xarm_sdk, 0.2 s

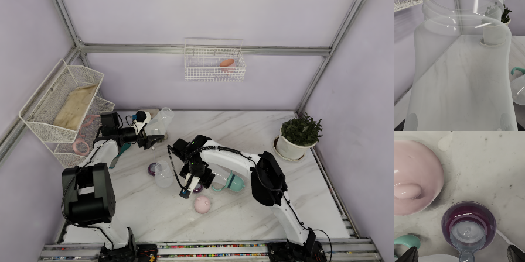R 262 53 59, -2 -3 -100, 47 88 -3, 85. L 407 214 234, 41 -89 -19, -91 -39 -15, 78. Camera -143 82 870, 65 -3 -76, -2 -100 2
right.set_servo_cartesian([262.0, 53.0, 58.6, -178.0, -0.1, 151.7])
right.set_gripper_position(779)
left.set_servo_cartesian([407.1, 214.0, 233.8, -141.0, -76.1, -105.1])
left.set_gripper_position(711)

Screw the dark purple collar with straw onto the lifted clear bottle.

right.set_servo_cartesian([266.6, 58.5, 39.3, -179.5, 0.1, 151.3])
right.set_gripper_position(789)
left.set_servo_cartesian([407.1, 214.0, 233.7, -141.6, -76.2, -104.6])
left.set_gripper_position(339)
